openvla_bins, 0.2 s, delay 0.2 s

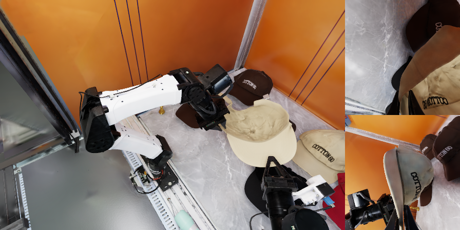R 273 129 520, 13 -78 61, 26 62 74, 4. L 168 40 649, 56 54 63, 81 -51 -28, 13. Camera 700, 0 -64 -77

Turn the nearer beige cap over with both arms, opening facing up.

128 128 128 128 128 128 0 128 128 128 128 128 128 0
